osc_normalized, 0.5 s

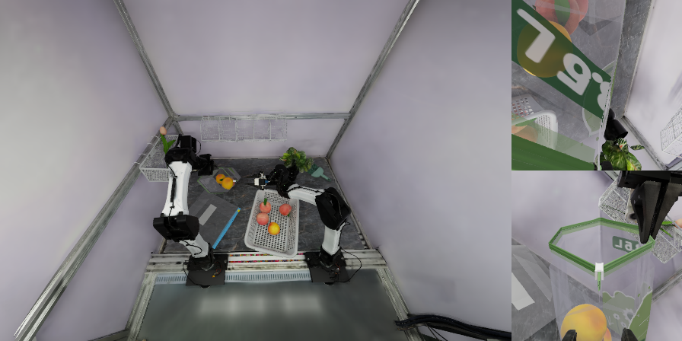R 336 99 257, -1 100 0, 77 1 63, 31. L 379 260 318, 45 -43 -78, 86 -2 51, 1. Camera -115 66 884, 64 -2 -77, -2 -100 0

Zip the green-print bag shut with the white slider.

[0.003, 0.108, -0.004, -0.010, -0.002, -0.001, 0.34, 0.001, 0.002, -0.001, 0.002, -0.001, 0.005, 1.00]
